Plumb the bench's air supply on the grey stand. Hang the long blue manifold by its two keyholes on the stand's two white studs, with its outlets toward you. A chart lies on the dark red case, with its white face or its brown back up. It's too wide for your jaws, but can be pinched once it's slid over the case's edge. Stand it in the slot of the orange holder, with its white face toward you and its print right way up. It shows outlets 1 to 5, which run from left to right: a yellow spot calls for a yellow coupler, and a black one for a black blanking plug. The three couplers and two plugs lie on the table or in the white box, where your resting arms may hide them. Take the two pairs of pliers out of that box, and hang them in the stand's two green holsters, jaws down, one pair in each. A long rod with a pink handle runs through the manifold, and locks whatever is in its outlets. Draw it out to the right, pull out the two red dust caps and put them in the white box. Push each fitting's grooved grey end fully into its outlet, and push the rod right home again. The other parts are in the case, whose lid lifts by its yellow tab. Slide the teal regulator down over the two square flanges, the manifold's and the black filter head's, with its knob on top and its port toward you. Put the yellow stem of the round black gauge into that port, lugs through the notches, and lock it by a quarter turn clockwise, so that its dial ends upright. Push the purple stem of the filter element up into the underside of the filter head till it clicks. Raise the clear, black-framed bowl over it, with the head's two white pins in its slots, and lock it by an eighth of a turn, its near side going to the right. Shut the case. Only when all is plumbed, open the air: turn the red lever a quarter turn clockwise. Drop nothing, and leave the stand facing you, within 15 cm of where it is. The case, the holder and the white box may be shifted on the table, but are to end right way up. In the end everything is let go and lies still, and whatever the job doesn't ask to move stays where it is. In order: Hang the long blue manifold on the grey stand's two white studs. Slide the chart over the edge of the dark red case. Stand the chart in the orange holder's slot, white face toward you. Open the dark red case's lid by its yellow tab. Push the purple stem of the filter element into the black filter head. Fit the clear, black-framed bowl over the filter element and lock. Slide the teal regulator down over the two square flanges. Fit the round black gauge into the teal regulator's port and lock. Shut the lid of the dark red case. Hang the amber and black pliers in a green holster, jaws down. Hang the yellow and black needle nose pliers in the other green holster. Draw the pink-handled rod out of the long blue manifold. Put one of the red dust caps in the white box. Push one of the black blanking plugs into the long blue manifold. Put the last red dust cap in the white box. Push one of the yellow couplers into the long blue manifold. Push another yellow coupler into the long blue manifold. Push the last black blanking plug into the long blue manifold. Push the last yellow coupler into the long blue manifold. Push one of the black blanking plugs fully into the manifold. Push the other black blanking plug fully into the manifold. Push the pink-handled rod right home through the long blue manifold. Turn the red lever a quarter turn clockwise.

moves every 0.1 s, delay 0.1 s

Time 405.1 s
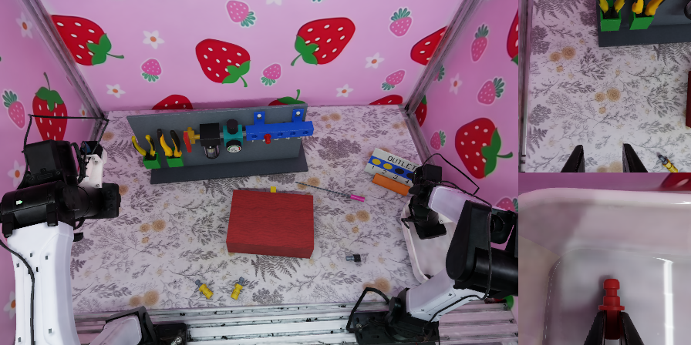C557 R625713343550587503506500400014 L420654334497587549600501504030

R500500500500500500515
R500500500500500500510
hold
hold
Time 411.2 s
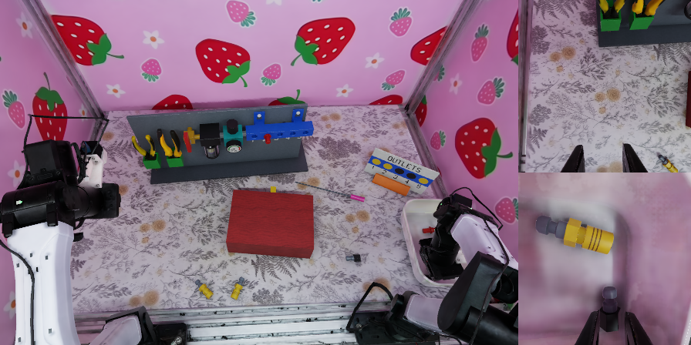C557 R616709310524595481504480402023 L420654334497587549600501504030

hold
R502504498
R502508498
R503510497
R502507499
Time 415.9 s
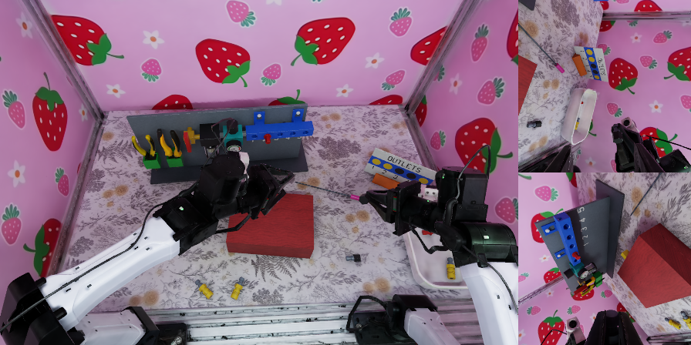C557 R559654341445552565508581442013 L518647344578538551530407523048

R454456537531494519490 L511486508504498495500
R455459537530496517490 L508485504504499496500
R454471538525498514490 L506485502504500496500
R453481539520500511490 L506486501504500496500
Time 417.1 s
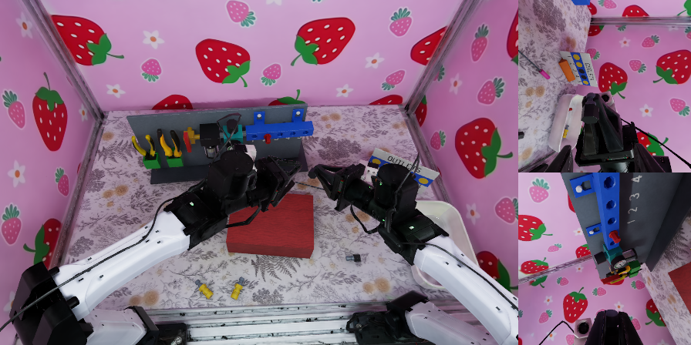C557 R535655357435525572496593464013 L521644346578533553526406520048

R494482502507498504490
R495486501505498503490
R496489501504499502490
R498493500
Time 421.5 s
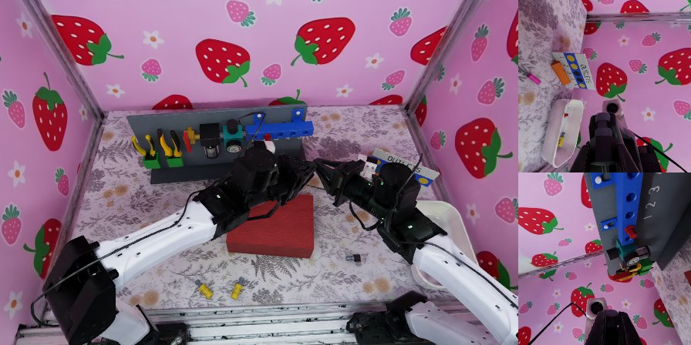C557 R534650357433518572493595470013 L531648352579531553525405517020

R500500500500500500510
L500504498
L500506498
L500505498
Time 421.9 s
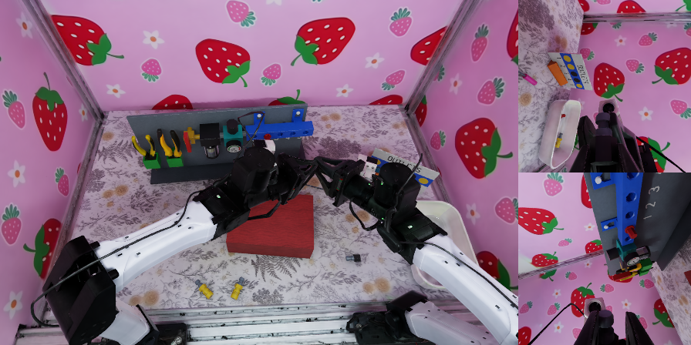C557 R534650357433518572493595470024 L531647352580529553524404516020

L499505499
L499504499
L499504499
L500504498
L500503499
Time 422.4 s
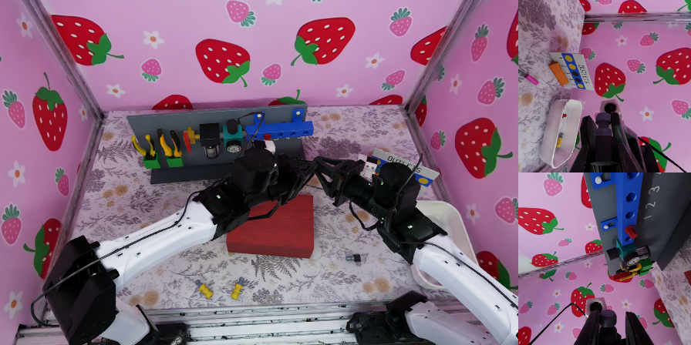C557 R534650357433518572493595470024 L531647352579530553525405517020

hold
hold
hold
hold
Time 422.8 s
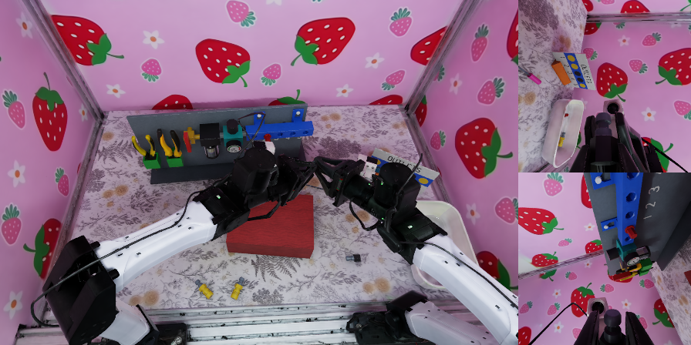C557 R534650357433518572493595470024 L531648352579531553525405518021

hold
R504499497
R507498494
R515497486
R520499479
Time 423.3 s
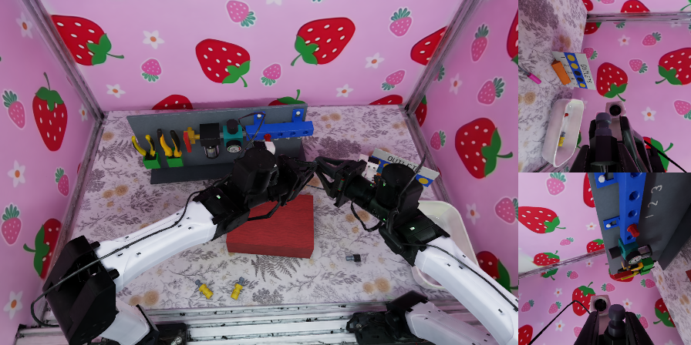C557 R534649356433517573492595471024 L531648352579531553525405517021

R527502475498497493500
R530513475496495486500
R529523480493492476500
R525523483493488471500
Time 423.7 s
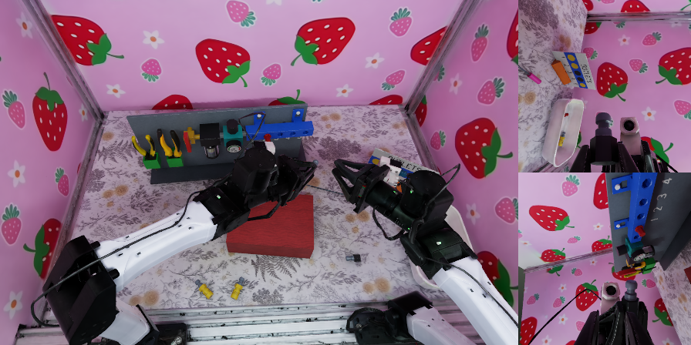C557 R546644350435519574499597474024 L531648352579531553525405517021

R522522485494485466500
R521526486494483462500
R521530486493482459500
R523533486492482457500
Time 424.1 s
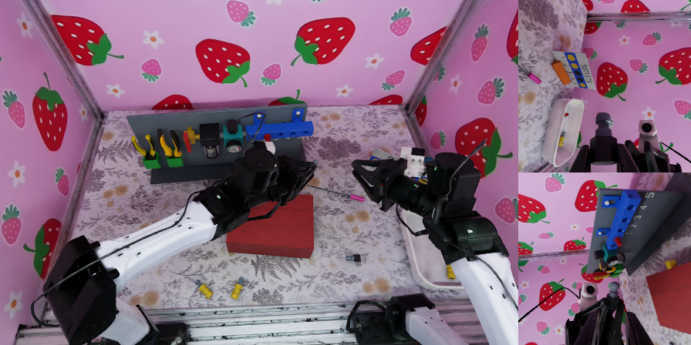C557 R554643349439540569533591477024 L531648352579531553525405517021

R526532485493482456500
R530530484494483455500
R534528485494483454500
R536527486493484454500
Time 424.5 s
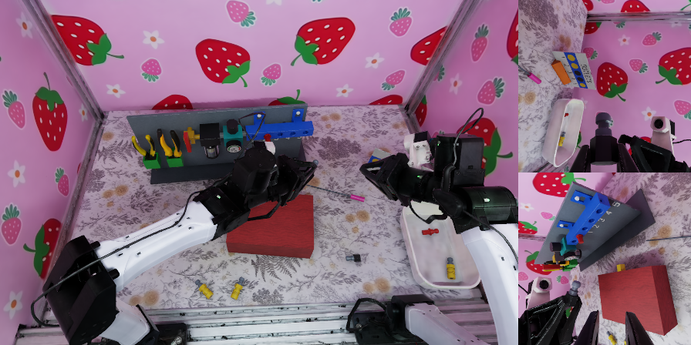C557 R561646348451563560571569485024 L531648352579531553525405517021

R541527487493485454500
R546526487493486454500
R552525487493486456500
R558523488494487457500
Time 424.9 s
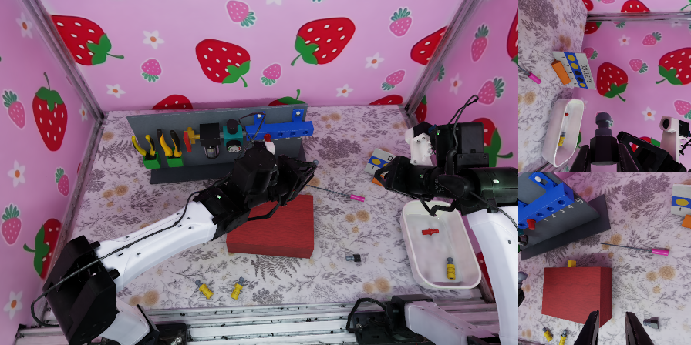C557 R572649347475579555594533496024 L531648352579531553525405517021

R551520490494490465500
R541517491494491473500
R525514492494493483500 L500501502502499503490
R514513493493496490500 L499503504503498507490
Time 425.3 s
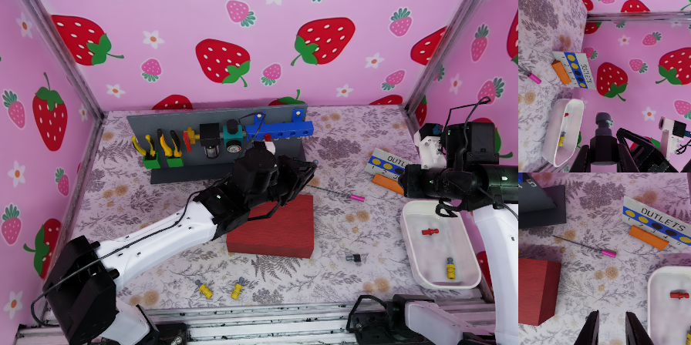C557 R584651346493583555600507502024 L531648352579531553526405517021

R507513493493497495500 L498508510507495517490
R504512493494499497500 L497509514511492526490
R503512494494500499500 L497509518515491533490
R503512494494500499500 L493514519517489538490
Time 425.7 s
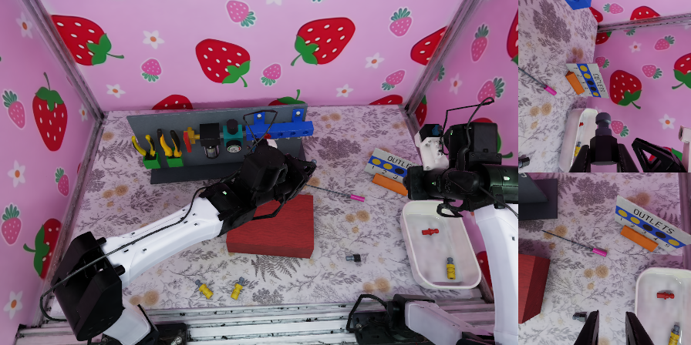C557 R586651346497584554600500506024 L532651355570541559543411512021

R502511495494500500500 L488519521517488542490
R502510496495500500500 L485522522517487544490
R501508498496501500500 L484521522517487545490
R500505498 L483518522518487545490
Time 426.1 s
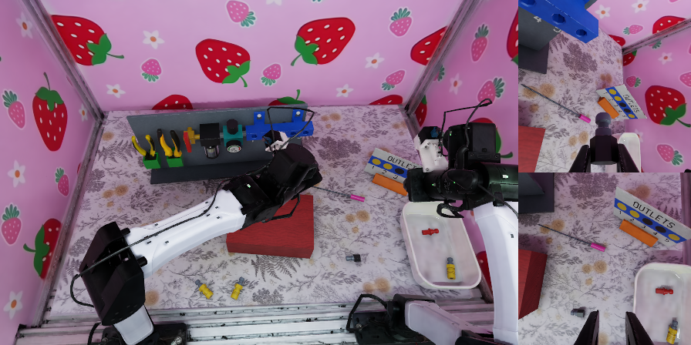C557 R587654345497586550600500506024 L532657361545554572574433504021

L482517523518487545490
L481516524519486545490
L479519531519486545490
L479522536519486544490
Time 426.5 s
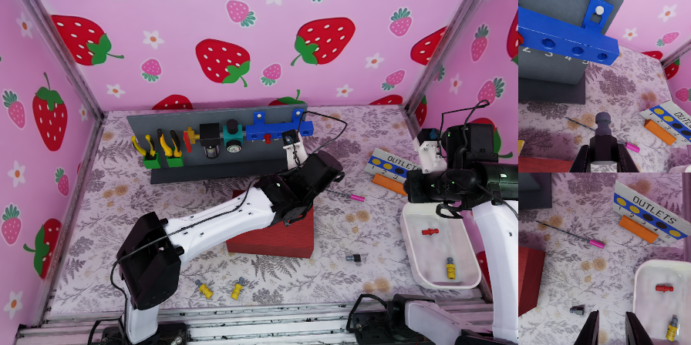C557 R587654344498587550600500506024 L531665368514553583595469503021

L480515539515488535490
L483505541512491524490
L486490538509494512490
L486481536508495505490
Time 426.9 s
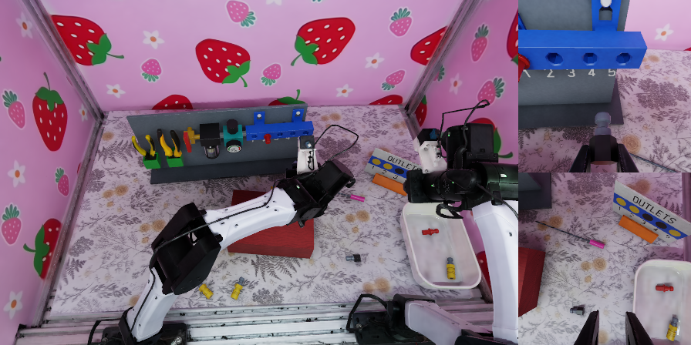C557 R587654344498587550600500505024 L529675376495547588600498506021

L490481527506496501490
L495487519505497501490
L498494511503498501490
L498497507502498501490
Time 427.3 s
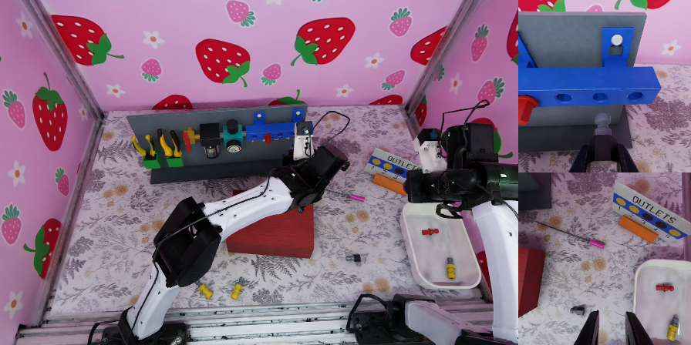C557 R587654344498587549600500505024 L527671384493543590600501508021

L496497506502497500490
L496495506502497499490
L496494506502497499490
L496495506502497499490
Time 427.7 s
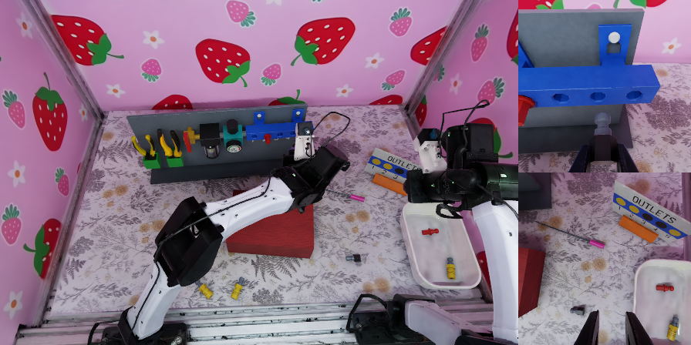C557 R587654344498587549600500505024 L527671384493543590600501508021

L496496505502497499490
L496498503
L498500501
hold
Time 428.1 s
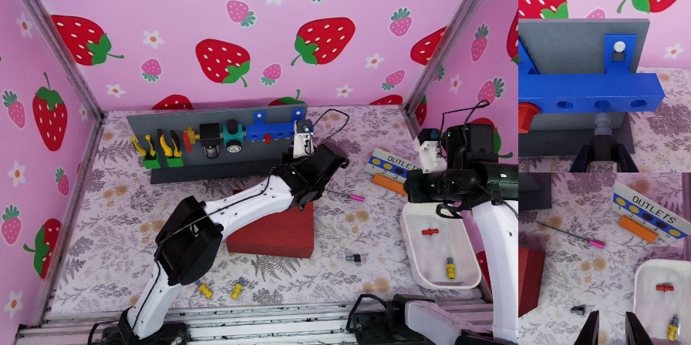C557 R587654344498587549600500505024 L525670385490542590599501510021

hold
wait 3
L500502502
L500504504
L500505507500499501490
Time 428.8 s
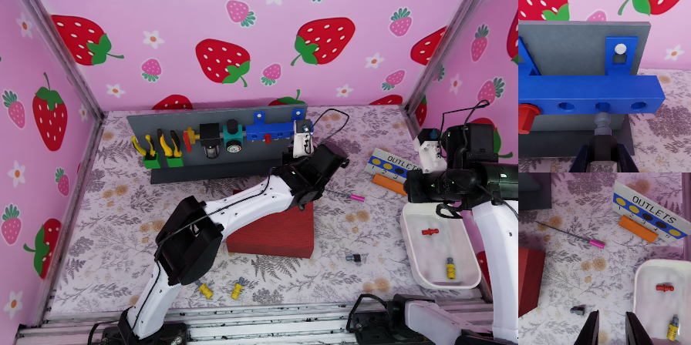C557 R587654344498587549600500505024 L526670386490541591599500511021

L499505506
L499502504
L499500502
L500498501
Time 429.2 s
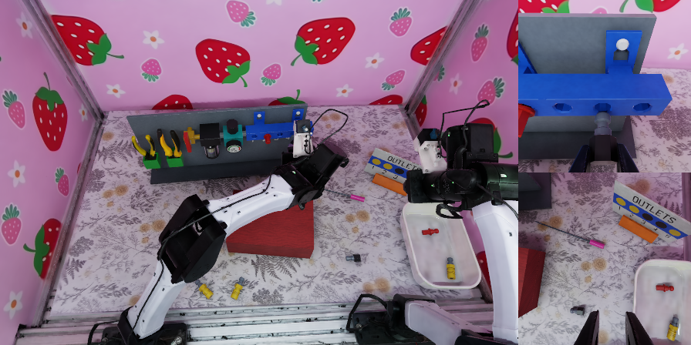C557 R587654344498587549600500505024 L525672387489542590599501511021

L500498501
L499498501
hold
hold
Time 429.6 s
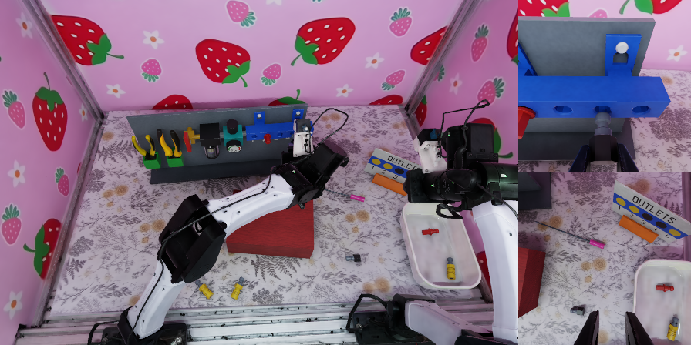C557 R587654344498587549600500505024 L525671387489541590599501512021

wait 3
L500500502
L499500505
L499500507
L499501508
L500502505
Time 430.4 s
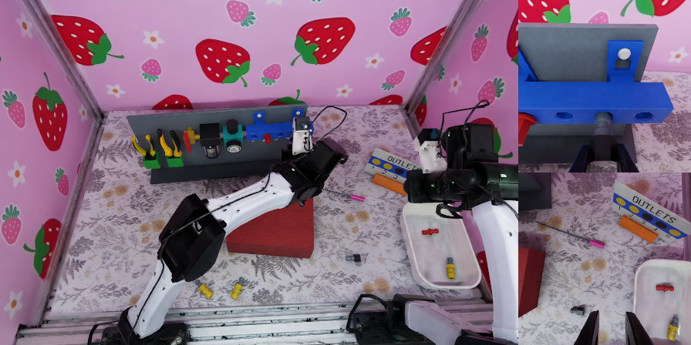C557 R587654344498587549600500505024 L525671389489541591599501512021

L499501504
L499501502
L499501502
L499501502
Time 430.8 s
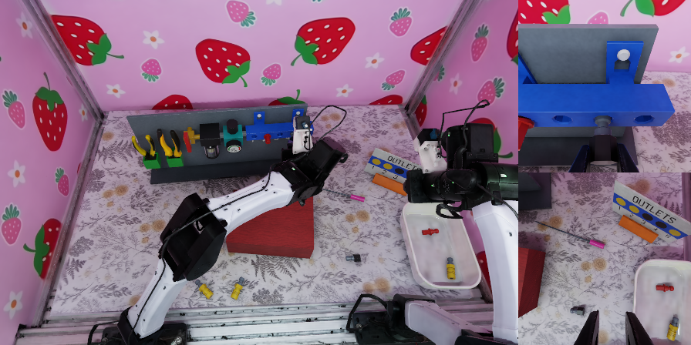C557 R587654344498587549600500505024 L525671389489541591599501512021

L499502502
L499501502
hold
hold
hold
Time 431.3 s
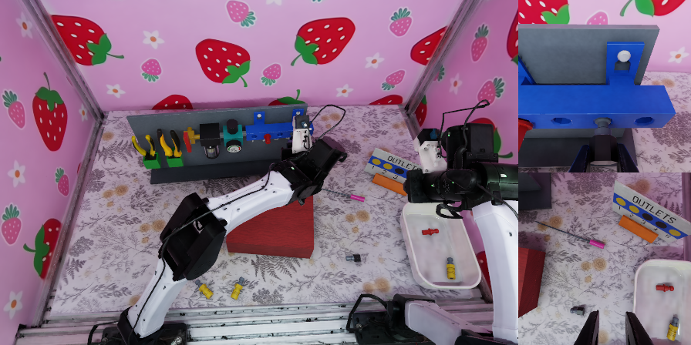C557 R587654344498587549600500505024 L525671390489541591599501511021

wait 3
L500501501
L499501503
L499501505
L499501507
L499501508
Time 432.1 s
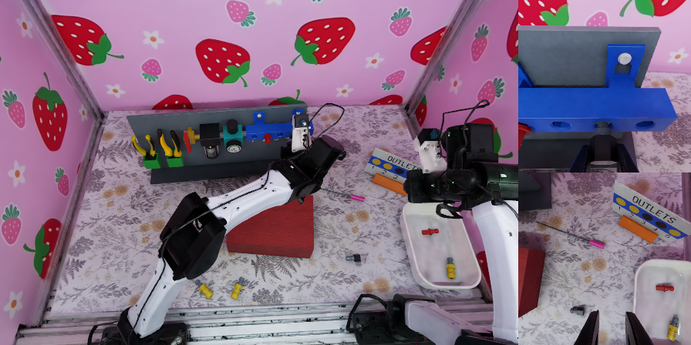C557 R587654344498587550600500505024 L525671391490541590599500511021

L499500508
L499501507
L499501505
L499501504
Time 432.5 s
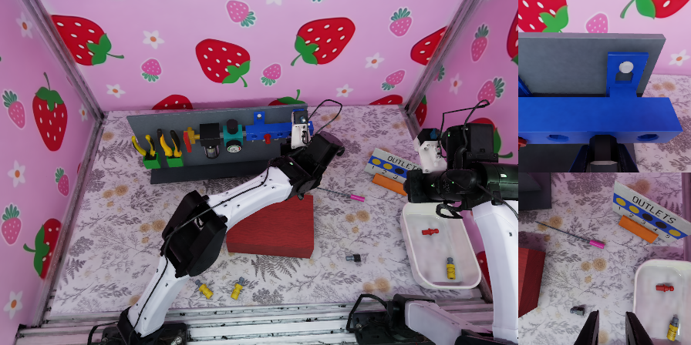C557 R587654344498587550600500505024 L525671393490542590599501511021

L499501504
L500501504
L500501504
L500501504
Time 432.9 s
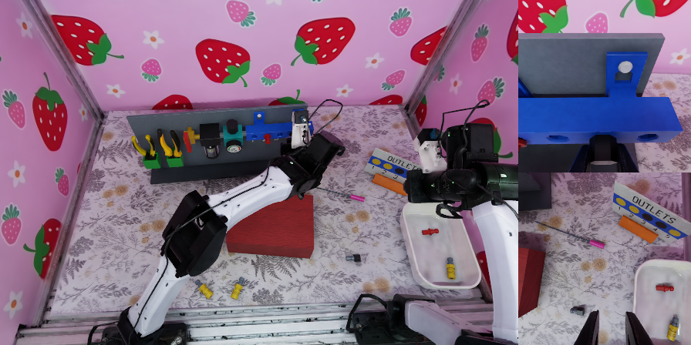C557 R587654344498587550600500505024 L525671393489542590599501511021

L500501504
L500501504
L500501504
L500501504
L500501504
L500501504
L500501504
L500501504
L500501504
L500500501500500499490
L501499498500500500490
L501499498
L501500498500500500514
L501499498500500500507
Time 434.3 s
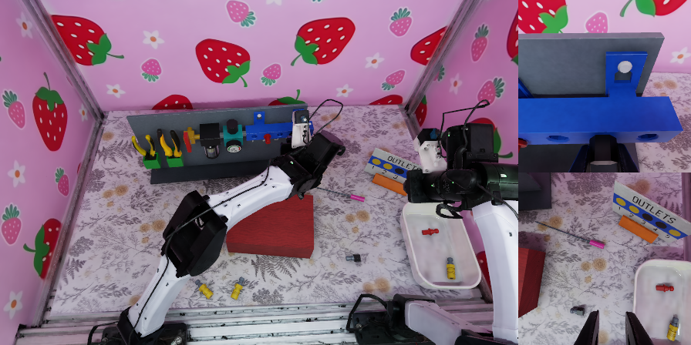C557 R587654344498587550600500505024 L525671393489542590599502511021

L501500498500500500505
L503499497
L504498495
L504498495
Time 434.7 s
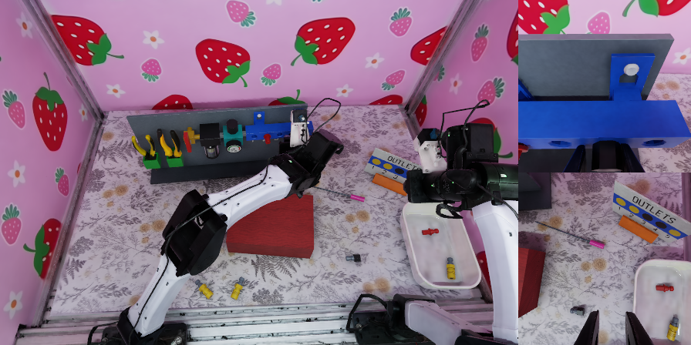C557 R587654344498587550600500505024 L524671394489542590599502512027

L504498495
L503498496
L501498497
L501498497
L501498498
L500499498
L500499498
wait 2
L500498497
L501497495
L500496492
L500494490
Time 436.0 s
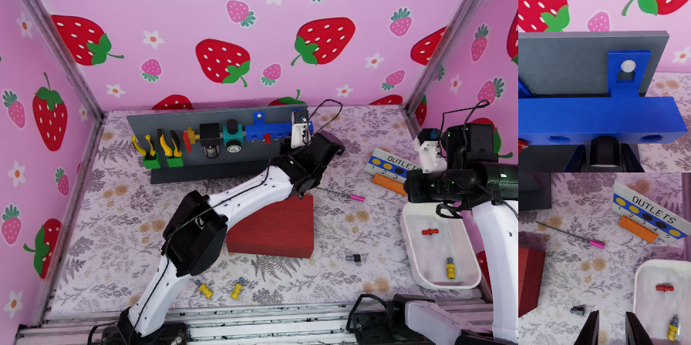C557 R587654344498587550600500505024 L525671393488542590599503511027

L497491485499500499500
L493488480
R493500503501499500500 L483484475498500498500
R485501506502499500500 L476480473497500497500
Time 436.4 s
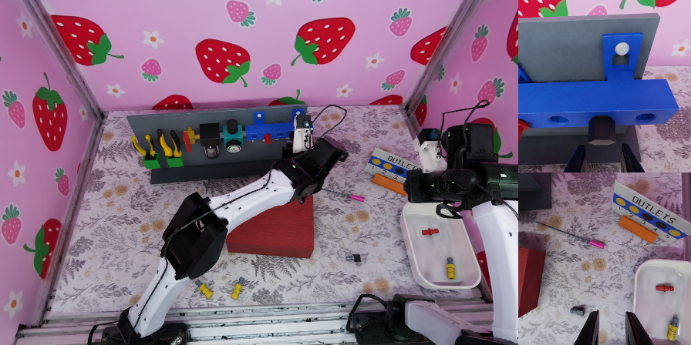C557 R587654344498587550600500505024 L524672388489544589599505510027

R473501512504499501500 L466479476495500497500
R465502516505500501500 L462482479494500496500
R466502518505502501500 L463489481493500497500
R466502521505504501500 L461496482491501497500
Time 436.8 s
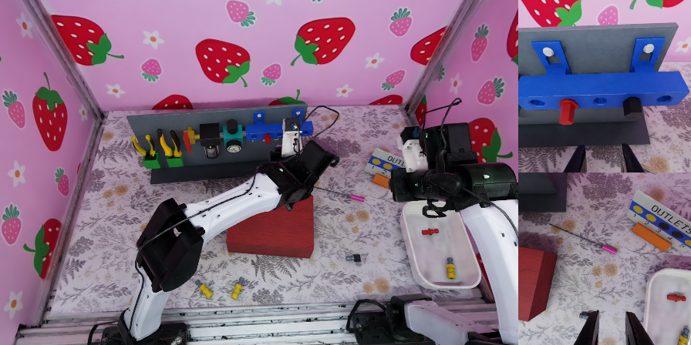C557 R575654347494585553599500512024 L515665379489548587599504510027

R467504523505505501500 L459499483490501497500
R464505525506505501500 L456500482489501497500
R477503519505505500500 L469499486492501497500
R476502520505506500500 L470498485492502497500
